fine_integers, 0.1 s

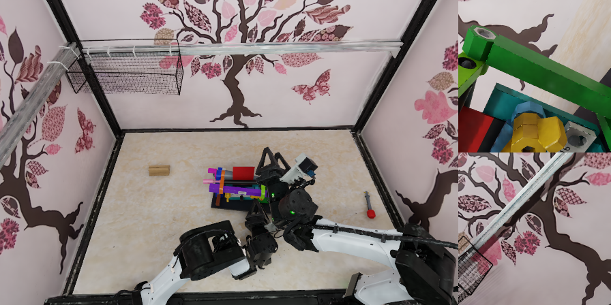R 331 -69 328, 98 4 20, 17 -71 -68, 47. L 299 -45 84, 100 -4 -1, -3 -44 -90, 31. Camera -126 64 894, 64 -1 -77, -3 -100 0
33080,-6938,32801,-15585,5942,-18856,4706,29883,-4542,8358,-15407,9997,-15613,3119

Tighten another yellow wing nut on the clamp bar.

33067,-6938,32790,-15601,5932,-18858,4653,29237,-4222,8644,-19514,5550,-19482,3142
